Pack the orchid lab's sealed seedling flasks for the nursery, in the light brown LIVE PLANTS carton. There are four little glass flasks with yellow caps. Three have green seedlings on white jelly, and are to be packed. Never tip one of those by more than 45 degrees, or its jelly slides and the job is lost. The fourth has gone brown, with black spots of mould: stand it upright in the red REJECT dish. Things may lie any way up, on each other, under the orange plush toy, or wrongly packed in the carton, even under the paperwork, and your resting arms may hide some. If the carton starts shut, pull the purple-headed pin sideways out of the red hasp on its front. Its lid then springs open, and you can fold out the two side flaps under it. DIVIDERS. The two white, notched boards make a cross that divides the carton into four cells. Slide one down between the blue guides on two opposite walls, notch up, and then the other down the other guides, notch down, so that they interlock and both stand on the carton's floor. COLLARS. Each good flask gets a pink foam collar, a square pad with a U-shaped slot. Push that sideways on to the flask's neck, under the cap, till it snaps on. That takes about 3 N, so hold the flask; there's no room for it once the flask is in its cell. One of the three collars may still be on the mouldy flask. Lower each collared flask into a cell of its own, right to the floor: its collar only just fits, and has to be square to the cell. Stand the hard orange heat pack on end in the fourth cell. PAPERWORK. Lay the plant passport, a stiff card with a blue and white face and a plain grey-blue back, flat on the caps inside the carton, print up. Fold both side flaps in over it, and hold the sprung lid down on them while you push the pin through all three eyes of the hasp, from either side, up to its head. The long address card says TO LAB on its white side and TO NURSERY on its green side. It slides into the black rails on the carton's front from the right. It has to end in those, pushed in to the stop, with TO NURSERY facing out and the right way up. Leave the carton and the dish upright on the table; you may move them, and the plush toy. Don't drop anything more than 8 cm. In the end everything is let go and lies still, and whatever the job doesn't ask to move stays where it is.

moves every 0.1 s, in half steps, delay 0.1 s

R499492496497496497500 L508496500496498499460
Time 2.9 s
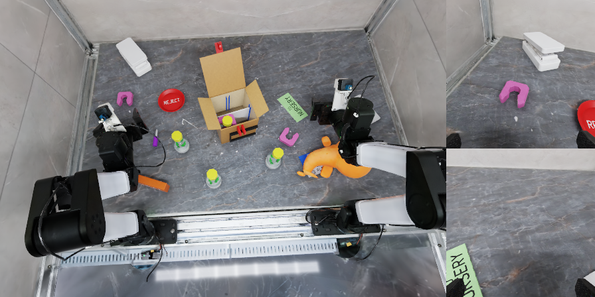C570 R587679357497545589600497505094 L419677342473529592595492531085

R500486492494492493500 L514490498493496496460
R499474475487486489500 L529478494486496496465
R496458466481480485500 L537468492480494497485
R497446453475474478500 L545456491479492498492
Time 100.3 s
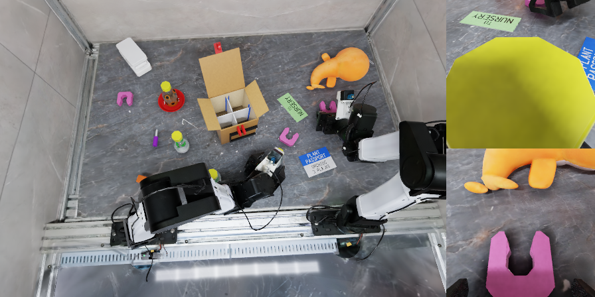C570 R595699354497561579600502503088 L542699310554547570579501438073

R497502520508498498500 L510500506
R498498513 L510496507
R496498509 L510496507
R496498507 L510496507
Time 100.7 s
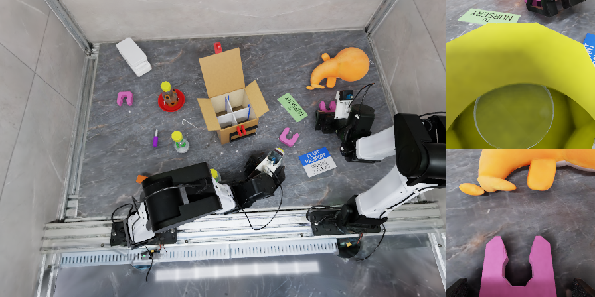C570 R596699356497559581600501503088 L543699310554547569578501438073

R496498507 L509496508
R496498507 L504498505
R495498505
R497498503
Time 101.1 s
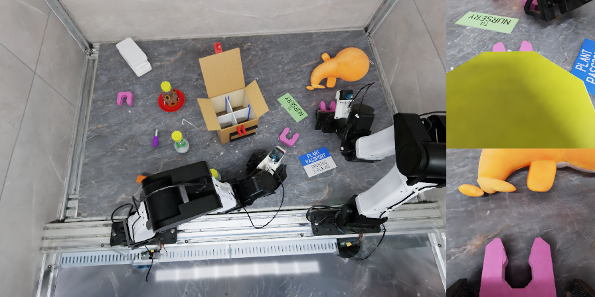C570 R596699357497559581600501503088 L544699311555547569578500438073

hold
hold
hold
hold
R498500501500500500460 L501498502500498500460
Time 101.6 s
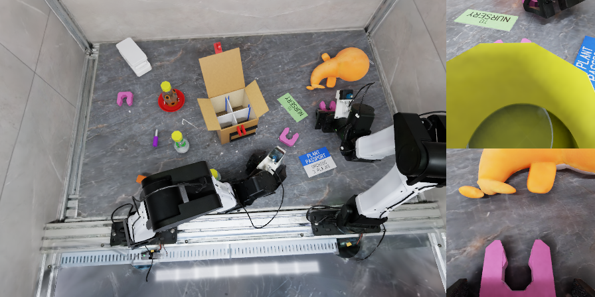C570 R596699357497558581600501503088 L543699311555548568578500437073

R498500501500500500460 L500498500500498500460
R498500501500500500460 L500498500500498500460
R500500500500500500460 L500498500500498500460
R500500500500500500460 L500498500500498500460
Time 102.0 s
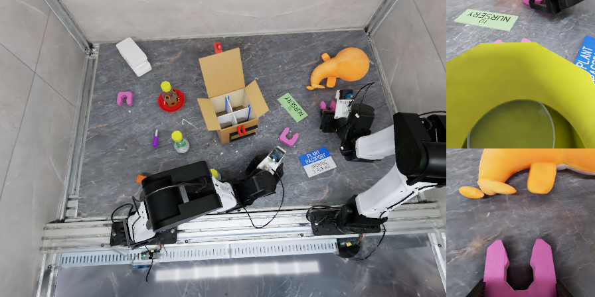C570 R596699357497558581600501503053 L544699311555548568578500437050

R500500500500500500460 L498498501500498500460
hold
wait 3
R499488496496500501490 L500478500
R498476494 L500460500
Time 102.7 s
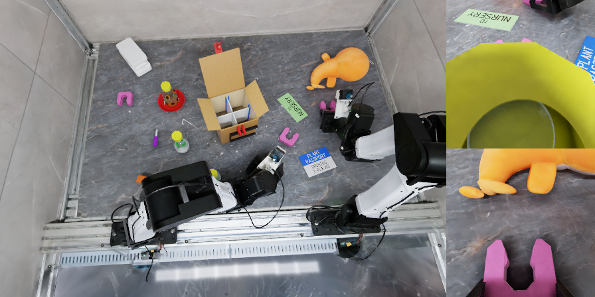C570 R596699357497558581600501503053 L543699311554548569578500438050

R480452487492490502490 L498432501498502501490
R462430482492478500490 L499404502500502500490
R436416479494462500490 L503376512499516498490
R417422470494450502490 L508366523497528497490
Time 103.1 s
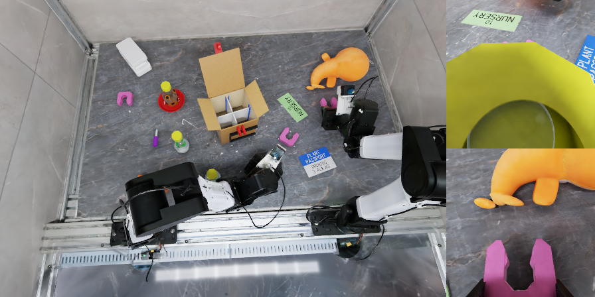C570 R591686357490557581599500513053 L541688311553552567577502436050

R401430458490440501490 L497372534496542499490
R392432450486434502490 L490382536494554502490
R379424449490426501490 L479390523496560501490
R373418449492422502490 L476390509499564496490
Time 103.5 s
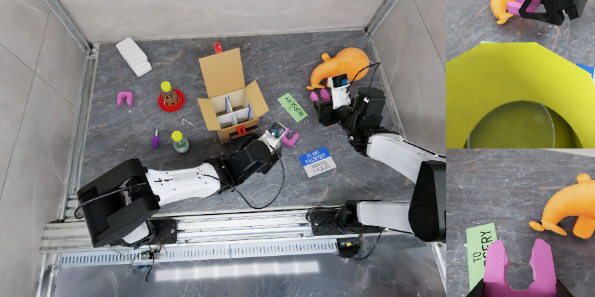C570 R575672354465557574590499543053 L535672321562556556567501425050

R365434443490416501490 L469380492502566493490
R364446439486414502490 L464370483507570488490
R370448439486416502490 L460396484506578492490
R379454439486420502490 L457428487504586499490
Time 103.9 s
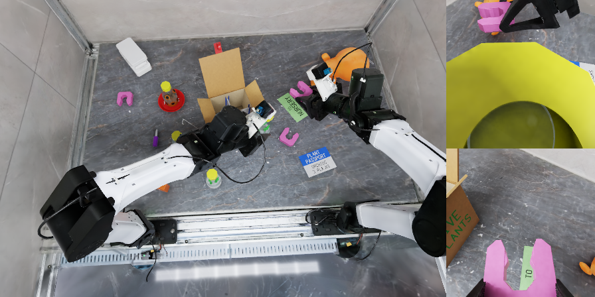C570 R557660351442557557569498572053 L527659324572556541550499413050

R389456438486424502490 L453460495502594501490
R395456436488428501490 L449480498500598500490
R400452441488430503490 L447484511501588487490
R403450442488432503490 L445476520501578475490
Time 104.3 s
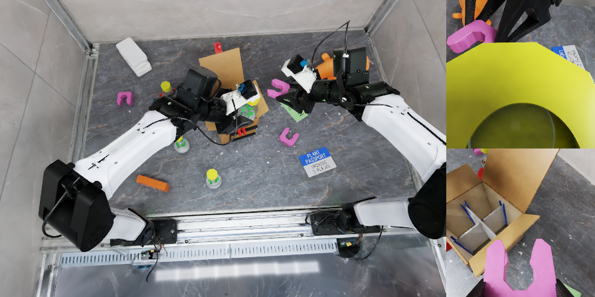C570 R539651347426559533539497592053 L515656333578561514518500402050

R417454449488440503490 L460490534501560468490
R428460452490448503490 L476504548501544466490
R454474455488462503490 L497514534501532473490
R470484461488472501490 L507514519500524477490
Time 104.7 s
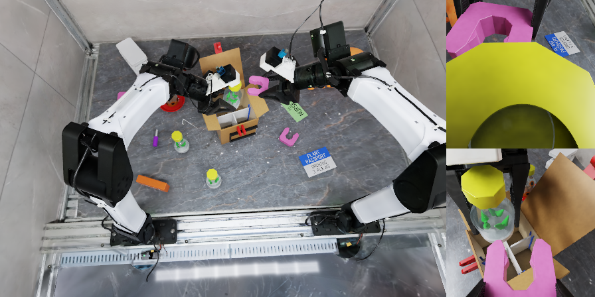C570 R526643346420558514513495599053 L507661345583556499501497400050

R478492475488486501490 L513490501502518479490
R476494488490496503490 L515470494504514478490
R476496490490498503490 L514462492504512478490
R477498492490500503490 L513464494502510479490
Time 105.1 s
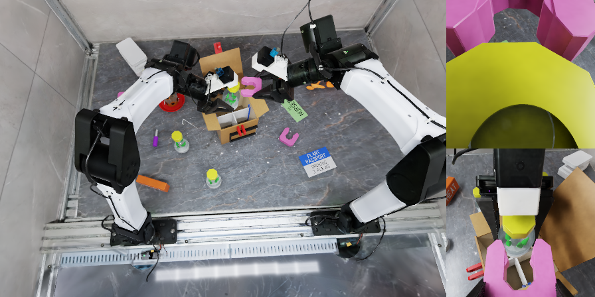C570 R522643344419558508508497600053 L508664346583556496497498400050

R486498496492502502490 L513464494502510479490
R495498495492502500490 L513466494500510479490
R500496494494502500490 L510470493499508482490
R502498493492502500490 L509478493498506486490
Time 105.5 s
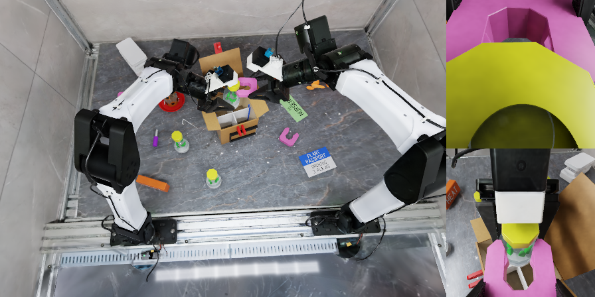C570 R520643345419558509508496600053 L509661346585552495494500400050

R502498493492502500490 L506488492497504490490
R502498491492502502490 L505494495496504495490
R500498492494500502490 L503498497
R500498492 L501500498
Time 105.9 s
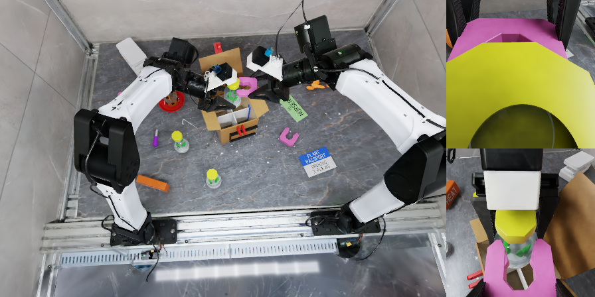C570 R521643345419558509509498600053 L509660345587549493492499400050

R500498492 L499502498
R500498494
R500496494
R501496496
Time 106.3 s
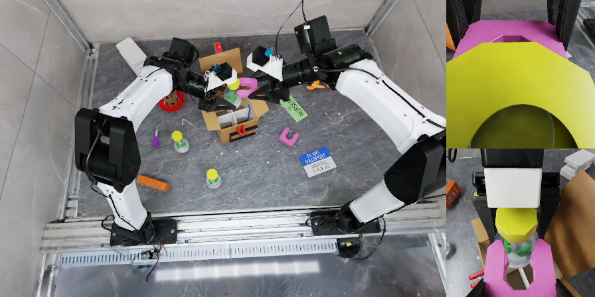C570 R521643344419559508509500600053 L509660345587548492492498400050

R499496496
R499496498
R500496500
hold
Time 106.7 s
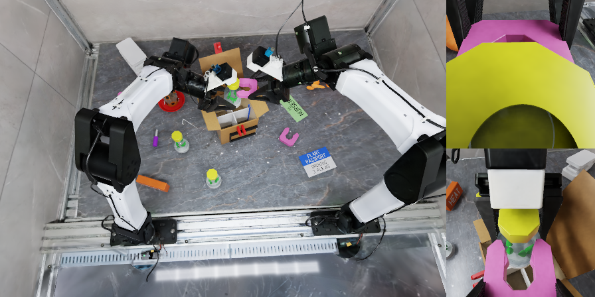C570 R521643344419558507509500600053 L509660345587548492492498400050

hold
R498496501501502502490
R494496500499502502490
R489498499497504505490
R485496500497504505490
R489498499
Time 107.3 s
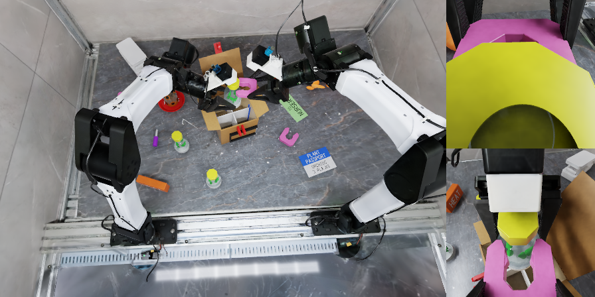C570 R519642344418557508510501599053 L509660345587548492492498400050

R493502498
R498502499
R499504498
R499504496
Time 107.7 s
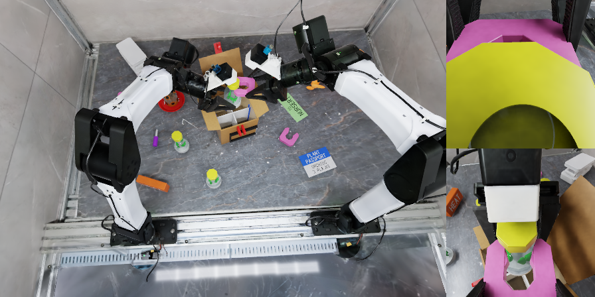C570 R519642344418557508511502599053 L509660345587548492492498400050

R499504496
R499504496
hold
hold
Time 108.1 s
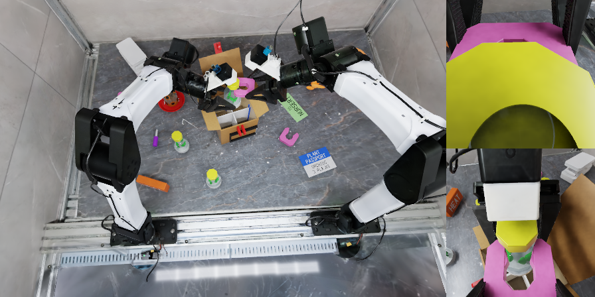C570 R519643344418556508511502599053 L509660345587548492492498400050

hold
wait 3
R498500501
R494500502
R484500502
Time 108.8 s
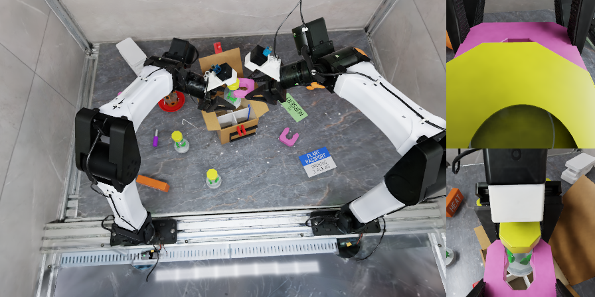C570 R518642343418556507511502599053 L509660345587548492492498400050

R476500505
R467498509
R459498510
R453498509
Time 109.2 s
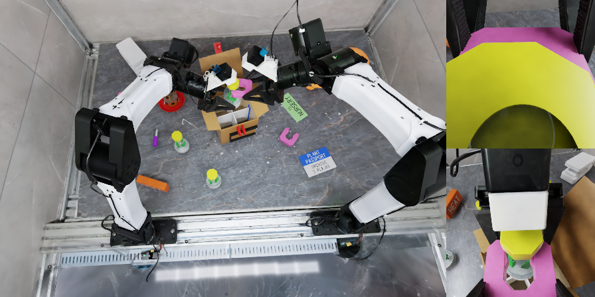C570 R516642344419557510513502599053 L509660345587548492492498400050

R446498507
R450500508499496504490
R456500506499496504490
R466500505499494504490
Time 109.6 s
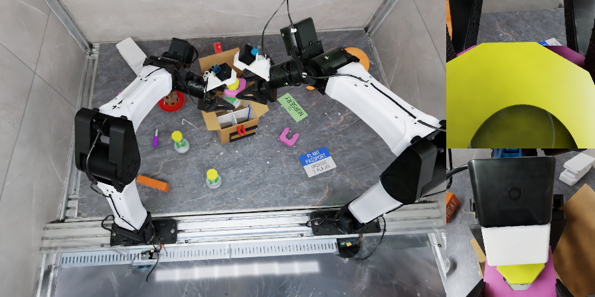C570 R512642344419557510514502599053 L509660345587549492492498400050

R474500503499494504490
R478500504499494502490
R480500504499494502490
R492500502499494502490
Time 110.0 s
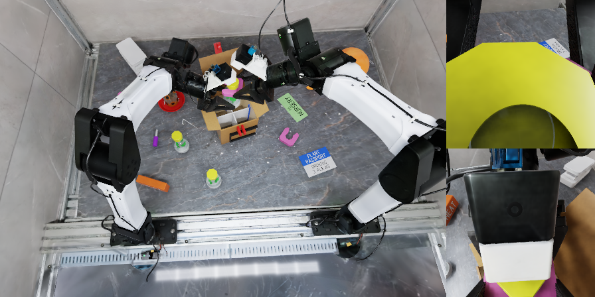C570 R511642344419557510514502599053 L509660345587548492492498400050

R505502503
R504502501
R504502501
hold
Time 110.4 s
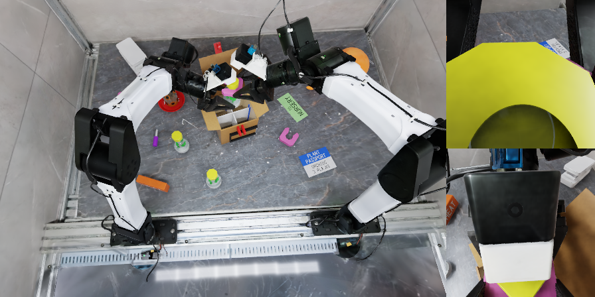C570 R511642344419557510513501599053 L509660345587548492492498400050

hold
hold
hold
hold
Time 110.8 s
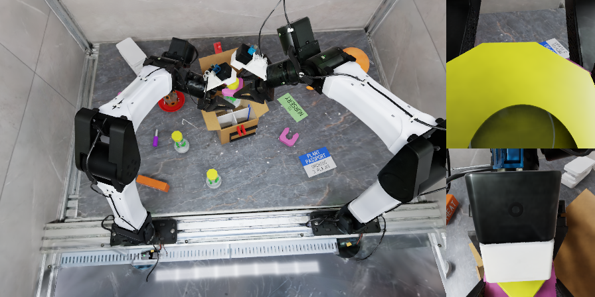C570 R511642344418557509512502599053 L509660345587548492492498400050

hold
hold
hold
hold
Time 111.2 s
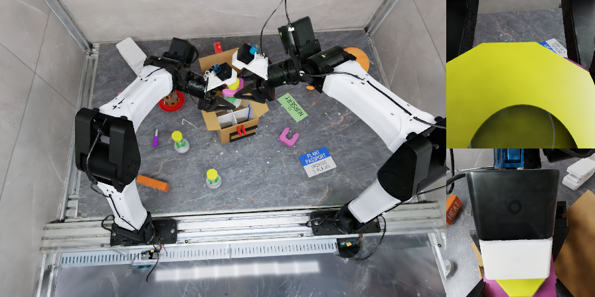C570 R511642344418556507510502599053 L509660345587548492492498400050

hold
hold
R501502502500502500516
R501502502500502500516
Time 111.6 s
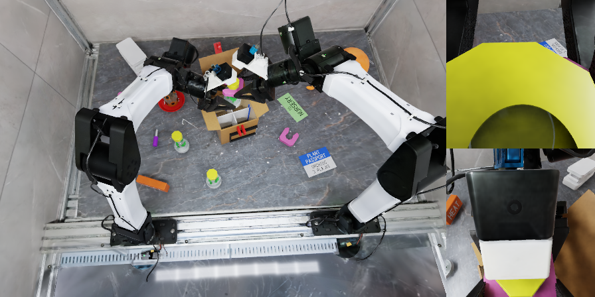C570 R511642344418556507510502599053 L509660345587548492492498400050

R501502502500502500515
R501504504 L501496498
R502504506 L501496498
R504504505 L501496498
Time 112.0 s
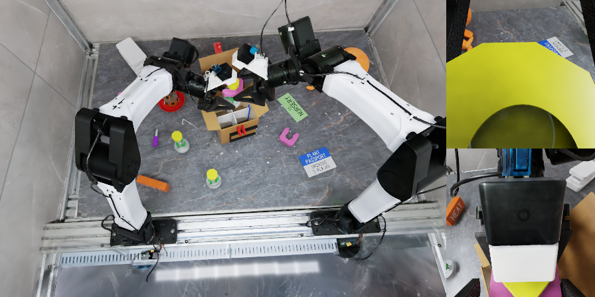C570 R511642344417555506509503600068 L509661346587549493493498400050

R502504506 L501496498
R502504506 L501496498
R502504506 L501496498
R501504504 L501496498
L501496498
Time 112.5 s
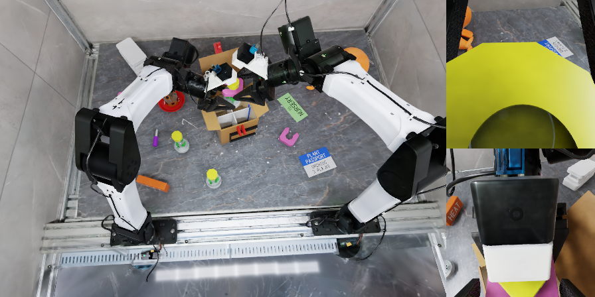C570 R511642345417556508511502599068 L509661346587549493493498400050

L501496498
L501496498
hold
hold
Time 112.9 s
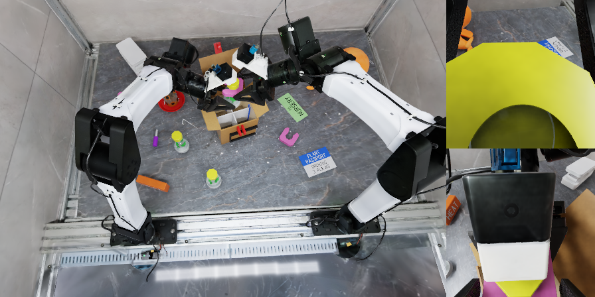C570 R511642345418556508511502599068 L509661346587549493493498400050

hold
hold
R517486495
R533472493502498501500
R559464487501502498500
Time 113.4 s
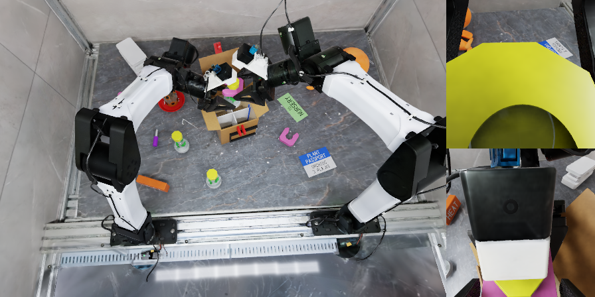C570 R513643344418557508512503599068 L509660345587549492492498400050

R582454483503506495500
R605466481502522485500
R618490477503534474500
R635512470502548464500 L510494497502494499490
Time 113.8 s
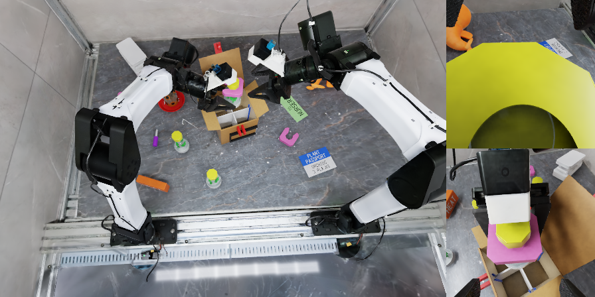C570 R527638342424562519523500597068 L509660345587549493493498400050

R650522472503556458500 L519488495504488501490
R661520473506562455500 L530474496506472498490
R667516473507564452500 L543462498506458498490
R661512473508562454500 L552466500506438498490
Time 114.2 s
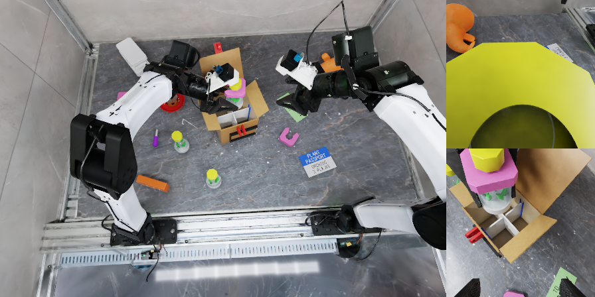C570 R547640338443573538546490588068 L513657341588547498500497400050

R655512475509560458500 L555472505506424498490
R620508483507546467500 L554484507506414498490
R584506489506534476500 L554488514508408498490
R547502497502520485500 L546486522509406495490
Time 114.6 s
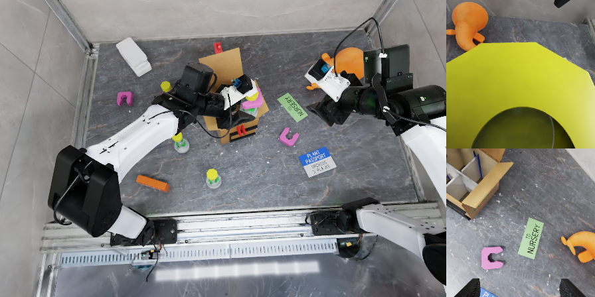C570 R565640334468578554563475573068 L525656331583551523530495405050

R529504498500512492500 L539484526510406493490
R520502498499508496500 L532480532512408490490
R516500498499506498500 L531478535514408490490
R513500496 L530482527514414492490
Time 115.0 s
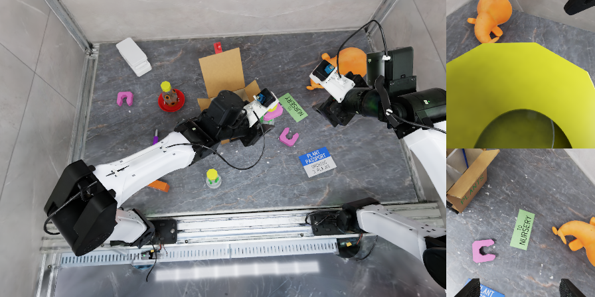C570 R567641334471578555564473572068 L534657326573553544554496416050

R512500497 L533492520515416494490
R510498497 L529518523514426492490
R505498496 L525536528517432487490
L510560535516440485490
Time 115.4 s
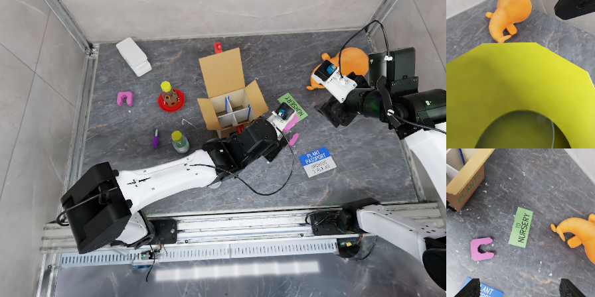C570 R568641334473579555565473571068 L543662320560554560572497430050

L502578537518446484490
L493596533517450487490
L493606525516456489490
L500592523518460489490
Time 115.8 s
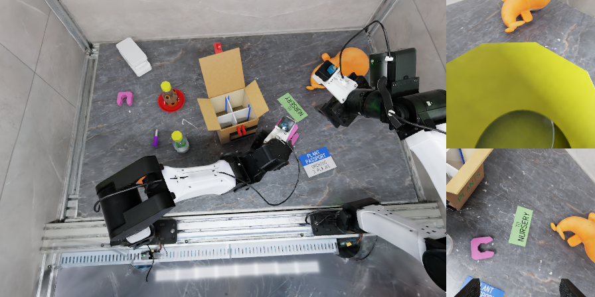C570 R568641334473579555566473571068 L545680321550554568582498442050

L505576526519464486490
L502554529520468488490
L496540530518474489490
L492522529518476491490
